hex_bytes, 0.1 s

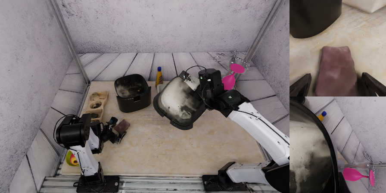R 228 528 534, -2 46 89, 58 -72 39, 3. L -184 863 482, 56 48 67, 77 0 -64, 85. Camera 880, -2 76 65, 100 3 0

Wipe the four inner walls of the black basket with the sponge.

7A67807FF860780893FFF800800800800800800014
